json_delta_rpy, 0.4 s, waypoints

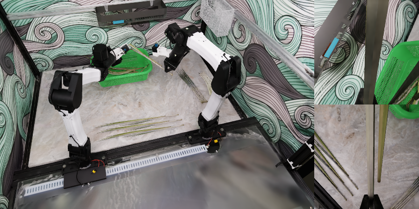R 273 -168 248, 24 29 -93, 76 -66 -1, 6. L 482 48 269, 85 -51 -11, -37 -44 -82, 3. Camera -509 94 929, 63 -17 -75, -26 -97 0

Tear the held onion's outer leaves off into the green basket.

{"right": {"position": {"x": -0.5, "y": -18.2, "z": -21.7}, "rotation": {"roll": -0.4, "pitch": 0.3, "yaw": -1.5}, "grip": 0.03}, "left": {"position": {"x": 32.5, "y": 4.5, "z": 47.2}, "rotation": {"roll": 18.8, "pitch": -13.3, "yaw": -1.4}, "grip": 0.02}}
